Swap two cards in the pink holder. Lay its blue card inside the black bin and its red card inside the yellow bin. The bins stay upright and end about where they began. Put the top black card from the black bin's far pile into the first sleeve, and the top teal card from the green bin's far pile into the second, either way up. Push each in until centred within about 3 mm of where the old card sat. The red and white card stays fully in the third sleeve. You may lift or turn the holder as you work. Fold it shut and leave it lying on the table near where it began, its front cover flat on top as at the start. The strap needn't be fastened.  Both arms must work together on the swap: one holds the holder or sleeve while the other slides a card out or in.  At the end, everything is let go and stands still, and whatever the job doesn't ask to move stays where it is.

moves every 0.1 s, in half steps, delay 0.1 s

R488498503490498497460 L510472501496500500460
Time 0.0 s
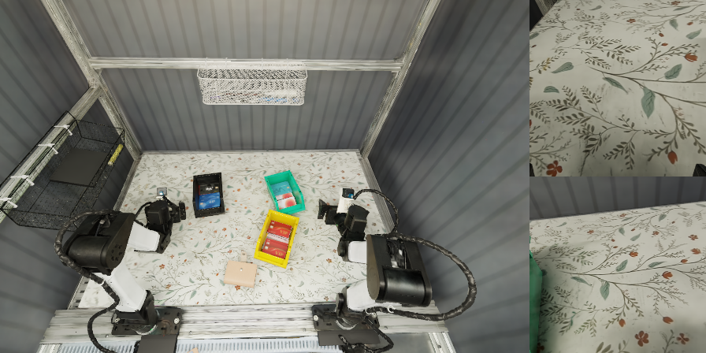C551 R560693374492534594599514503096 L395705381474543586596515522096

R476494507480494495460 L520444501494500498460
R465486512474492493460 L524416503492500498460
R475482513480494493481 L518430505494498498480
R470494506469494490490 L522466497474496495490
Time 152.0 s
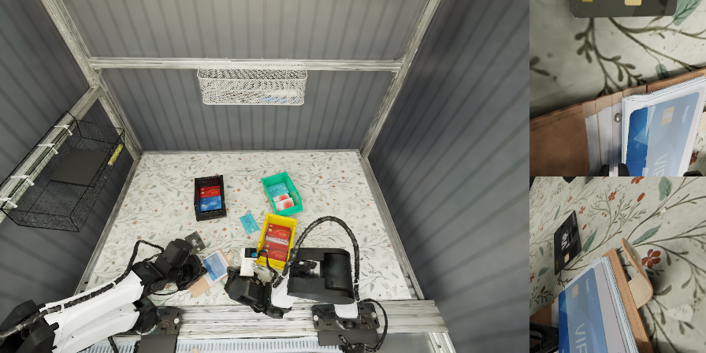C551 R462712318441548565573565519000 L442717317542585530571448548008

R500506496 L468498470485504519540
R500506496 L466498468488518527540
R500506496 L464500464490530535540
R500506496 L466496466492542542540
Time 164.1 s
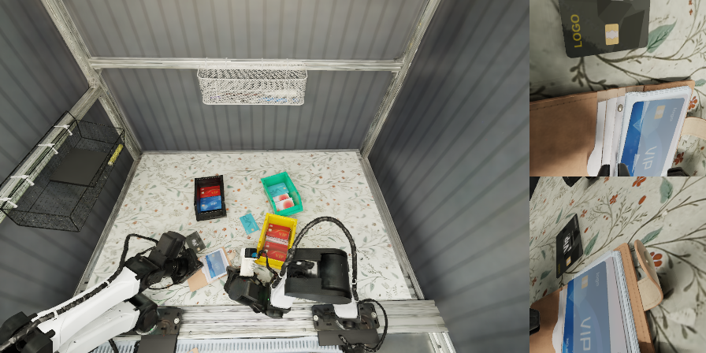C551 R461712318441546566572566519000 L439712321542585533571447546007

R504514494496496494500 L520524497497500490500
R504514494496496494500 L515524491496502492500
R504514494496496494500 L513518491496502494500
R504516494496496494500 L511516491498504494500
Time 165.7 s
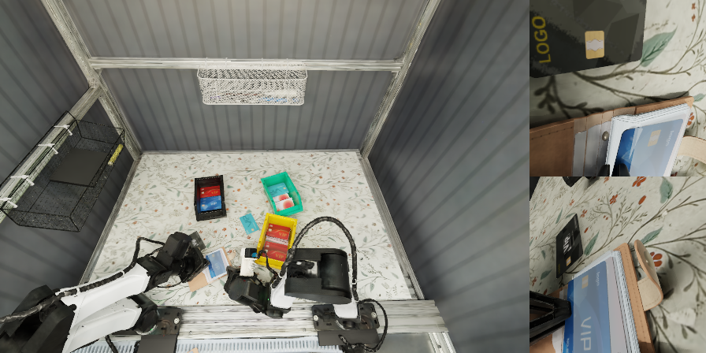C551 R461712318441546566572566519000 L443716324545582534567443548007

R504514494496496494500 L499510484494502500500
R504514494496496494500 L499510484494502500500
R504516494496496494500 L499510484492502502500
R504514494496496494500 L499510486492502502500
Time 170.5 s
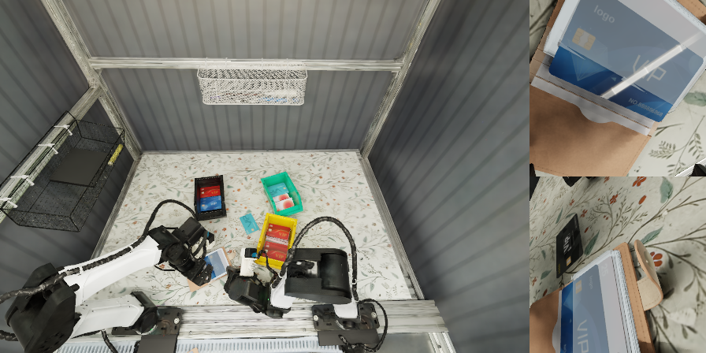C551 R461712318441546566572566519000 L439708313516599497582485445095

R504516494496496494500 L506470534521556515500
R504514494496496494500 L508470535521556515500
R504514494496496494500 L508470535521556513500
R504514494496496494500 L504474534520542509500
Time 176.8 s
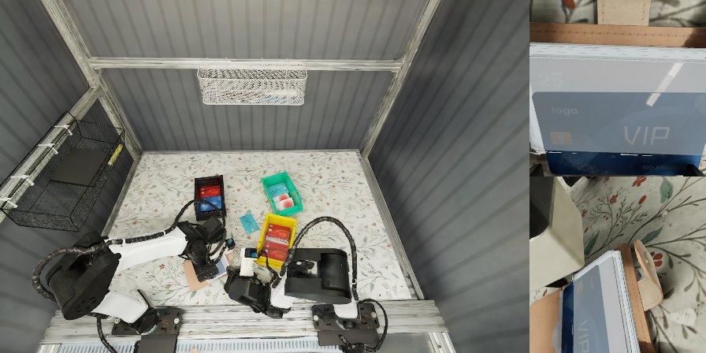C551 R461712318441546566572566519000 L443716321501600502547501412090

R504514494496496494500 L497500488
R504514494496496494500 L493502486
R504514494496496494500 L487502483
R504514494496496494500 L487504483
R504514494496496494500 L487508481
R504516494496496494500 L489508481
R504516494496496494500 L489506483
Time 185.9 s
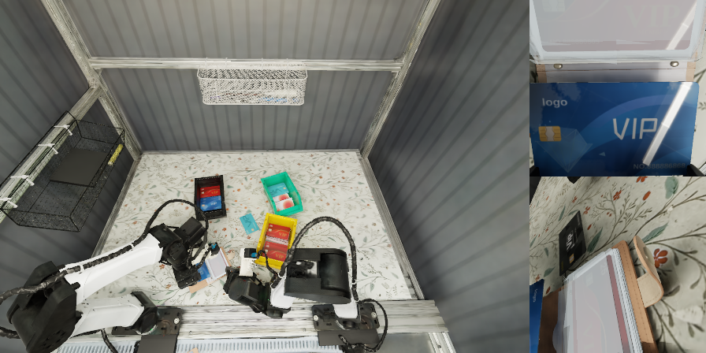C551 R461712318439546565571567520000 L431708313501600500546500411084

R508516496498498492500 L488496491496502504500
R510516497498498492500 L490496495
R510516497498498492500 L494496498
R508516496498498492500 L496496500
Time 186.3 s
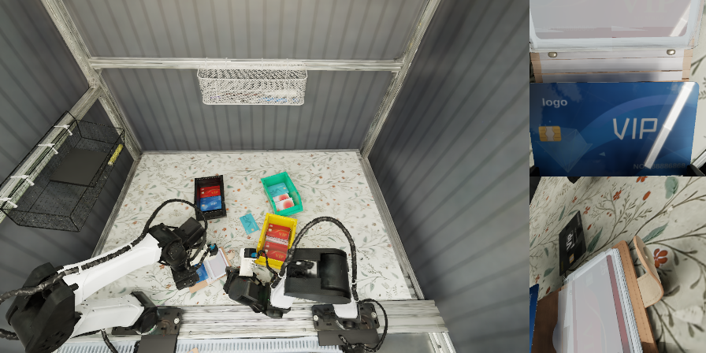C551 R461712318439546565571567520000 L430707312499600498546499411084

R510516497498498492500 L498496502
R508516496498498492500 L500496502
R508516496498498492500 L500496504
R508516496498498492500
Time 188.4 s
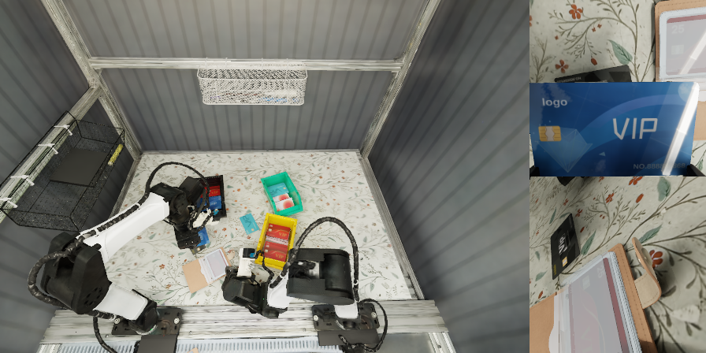C551 R461712318444549567575564515000 L431692339497600504536505407084

R489472487500510502500 L509500593506514502500
R489470487500508504500 L508506573504512502500
R479468485500504506500 L508506571506514502500
R469466480499500510500 L506506570504514502500
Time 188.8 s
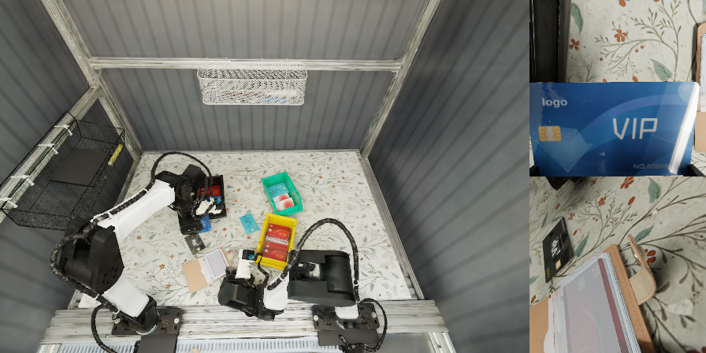C551 R461712318450551570578561512000 L432691351496600507531508405084

R461464476499498512500 L509504589506516502500
R461464478497498514500 L506506568504512500500
R457466480497498516500 L504508564502512502500
R451468483499498518500 L506508568502514502500
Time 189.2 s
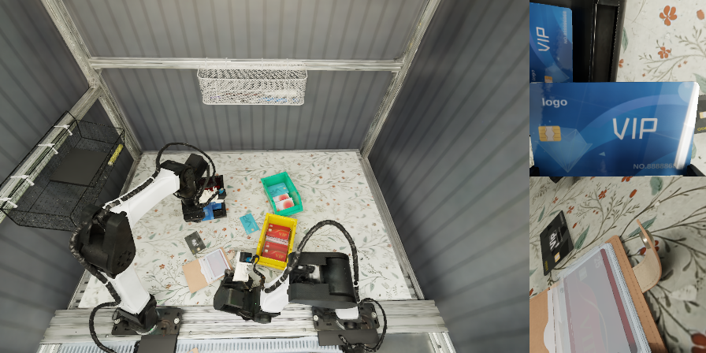C551 R460712315453553570581558511000 L433690363496599511525512404084

R447470485499500520500 L507506583504514502500
R449470487499498520500 L504512564502512502500
R458470492497498520500 L501514550498510504500
R466470494497500518500 L502512540498508502500
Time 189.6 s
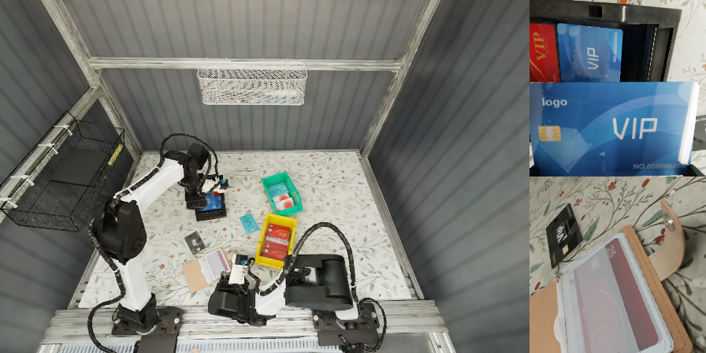C551 R457712314452552571581557512000 L433689375497599515520515403084

R470470496497500518500 L504512540498506502500
R470470496497500518500 L502514532496506502500
R470470496499500520500 L503516526496504502500
R470470496499500518500 L503516522496504502500
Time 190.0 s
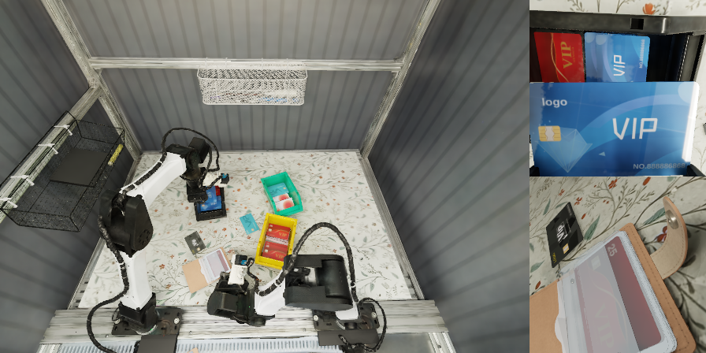C551 R456712314453553570581558511000 L434688382497599517517517403084

R472470496499498518500 L501518518494504502500
R474472499499498518500 L501518518496502502500
R478472499501500516500 L501518518
R484474501501502512500 L501520516496502502500
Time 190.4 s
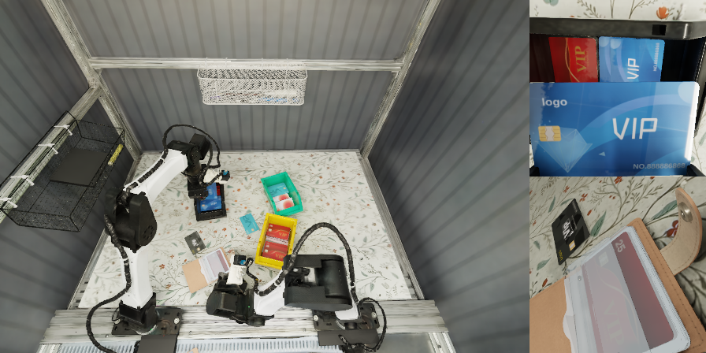C551 R455712313450552569579560511000 L434687385497598517515518403084

R490478501502502508500 L501520512
R494484502502502506500 L502520506
R500488502 L500522502494500500500
R502490502 L502522502
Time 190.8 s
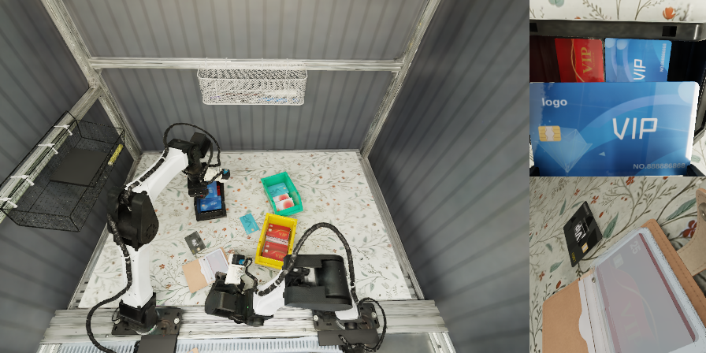C551 R453710313448551569577563511000 L434687387496598517514518403084

R502492502 L502522504
R502492502 L504522502
R502494502 L504518502
R502494502 L504510502
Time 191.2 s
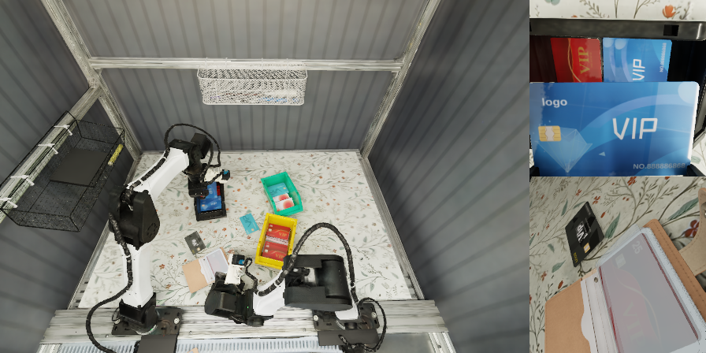C551 R453710313448550569576564511000 L434689387496599516515516402084

R502494502 L504502502
R502496502
hold
hold
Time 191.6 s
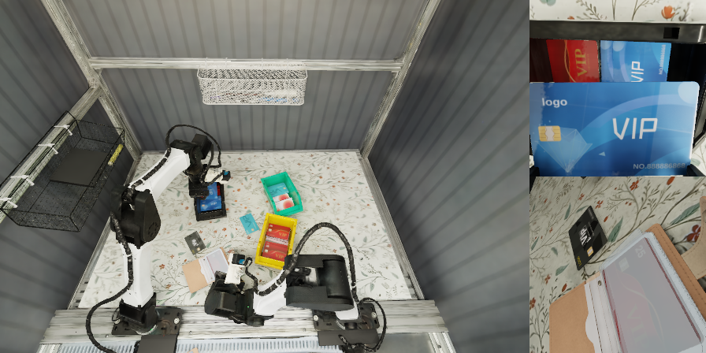C551 R453709313448549570576564511000 L434690387496599515515515402084

R502504500
R502504500
R502504500
R502504500
R502504500
R502504500
R502504500
R502504500
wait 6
R516500507 L496526508490502499490
R529496514500502498500 L491550516482504499490
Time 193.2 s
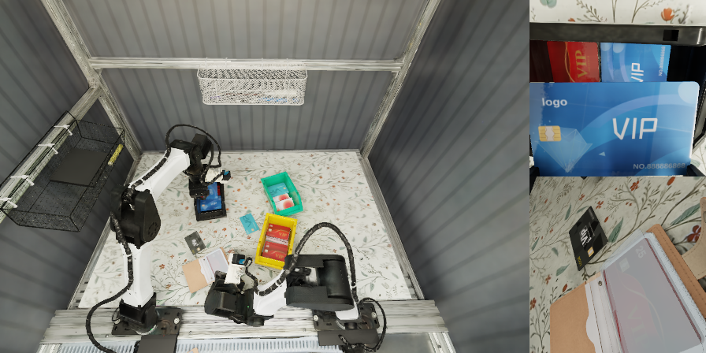C551 R453709313448549570576564511000 L434690387497599515515515402084

R527494512 L491548510482504499490
R525488515 L490554493482504499490
R527488520 L497544486484504499490
R525494517 L501530486490504499490
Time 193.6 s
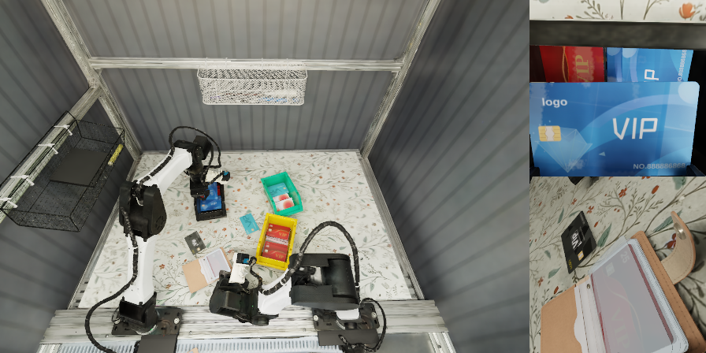C551 R457709314450550570577563511000 L433697391497600509515509402084

R515496513 L501540486490504499490
R504496508500496506500 L499542488492502500490
R504500506500496506500 L499542488494502500504
R500498506498496506500 L499542490494502500490
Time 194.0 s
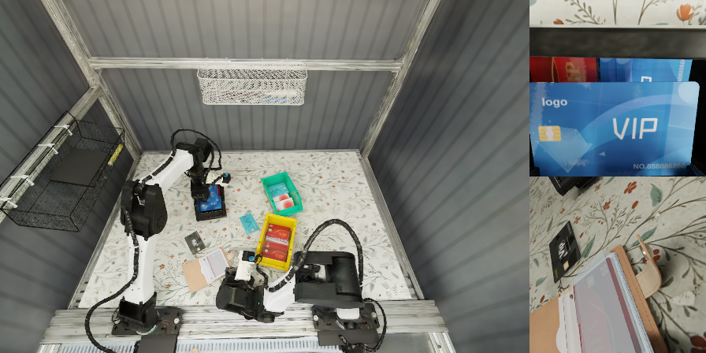C551 R461710316451550571578562510000 L433701390498600507514507401084

R496494504498496506500 L501538490494502502493
R492492502498496506500 L501536490496502502493
R494494500498496506500 L499536488496502502493
R494494500 L499536486
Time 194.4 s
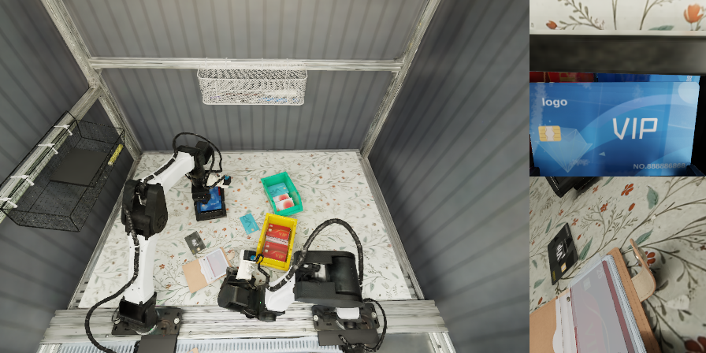C551 R462710317451550571578562510000 L433705391498600507514507401084

R494494500 L499526488
R494494500 L501518490
R496494500 L499516488
R498496500 L499516486494502502514
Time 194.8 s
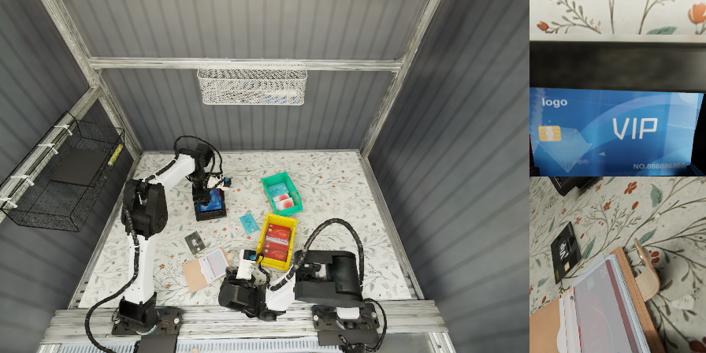C551 R461709317449550570576564511000 L433707391498600507514508401084

L499516486494502502512
L499514484494502502509
L499514486494502502500
L499508490
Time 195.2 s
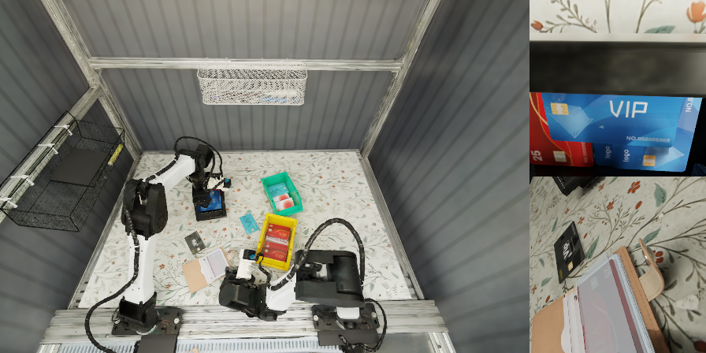C551 R461709317448549570576564511000 L433708390498600506514506401095

L500504496
L502502496
L500502496
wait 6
L500474498
L500450498
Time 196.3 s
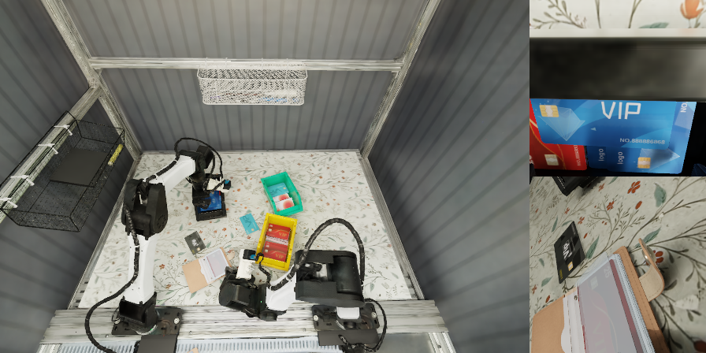C551 R461709317448549570576564511000 L433709389498600505513505401095

L502424500504498500500
L504406504508498498500
L503402478516494501500
L502392456524488503500
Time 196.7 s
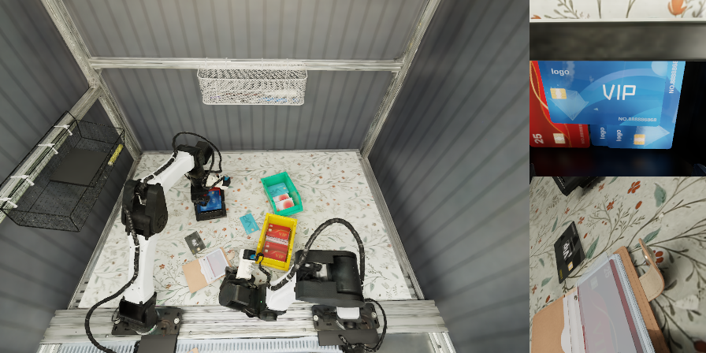C551 R461709317448549570576564511000 L432703388497600504513504401095

L494410432520482503500
L490426431518478501500
L482456435512474499500
L484476459510478499500
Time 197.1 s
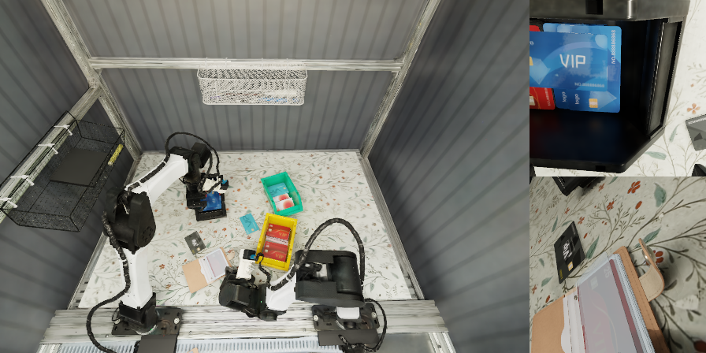C551 R461709317448549570576564511000 L432693375495600505518506402095

L484478457508476498500
L485474453510474499500
L480470437508470498500
L485466455510476499500
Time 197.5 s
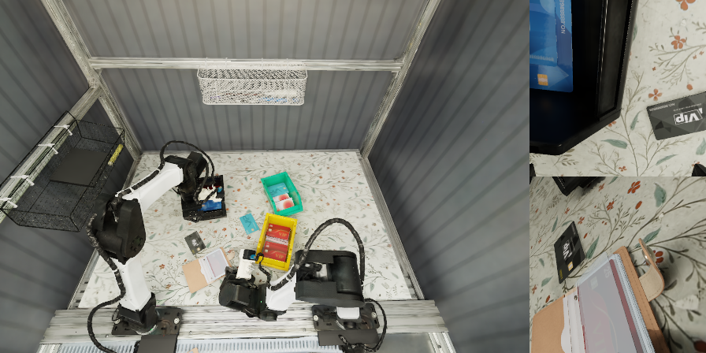C551 R461709317448549570576564511000 L429695364494600500528502404095

L486478457510474499500
L487496449506472498500
L482510433502470498500
L490500457508476498500
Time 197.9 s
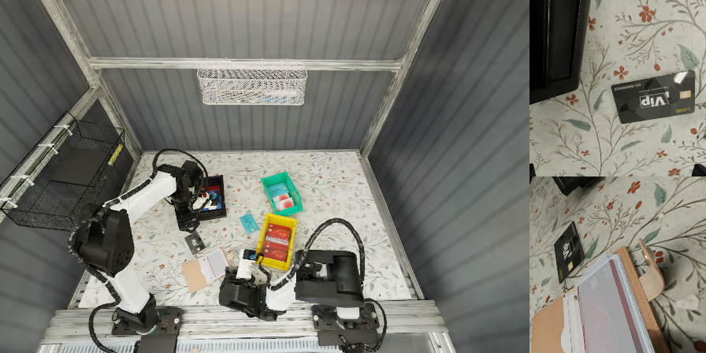C551 R461709317448549570576564511000 L425696353493600496538500408095

L496510472510476497500
L499524480510476495500
L497534476508476494500
L499530482508478494500
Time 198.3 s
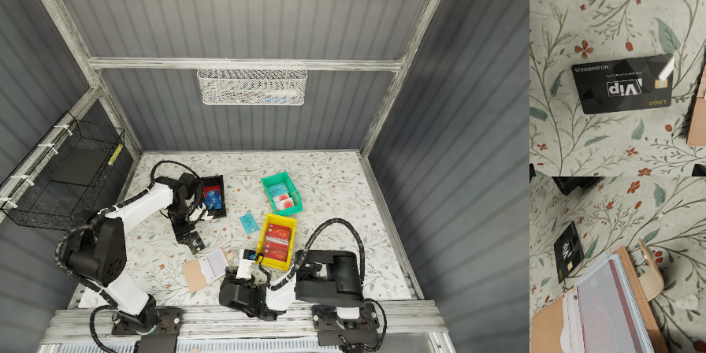C551 R461709317448549570576564511000 L423702344492599492548497412095

L504508502514482495500
L507504514516488495500
L507506518516490495500
L507510514514492495500
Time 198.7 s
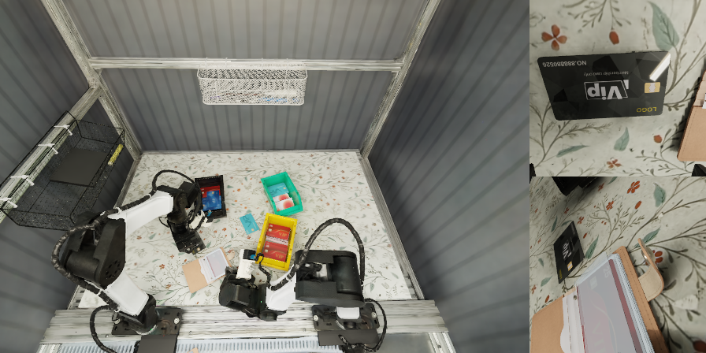C551 R461709317448549570576564511000 L422707340492599490553496415095

L505508514512492495500
L505506516512494497500
L505504516512494497500
L505506512510494497500
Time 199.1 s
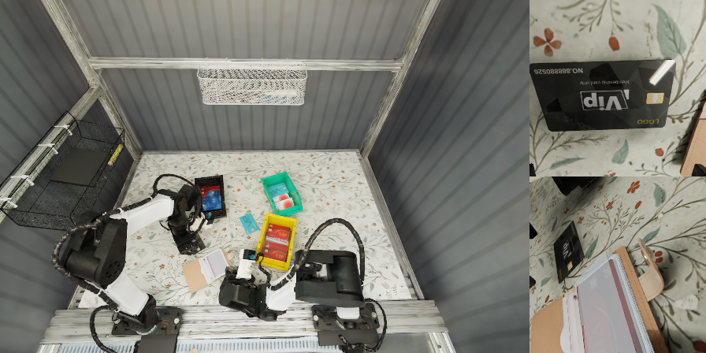C551 R461709317448549570576564511000 L422710340493599491554496416095

L503508510508494496500
L505506512508494496500
L505502514508496498500
L505498514508496498500
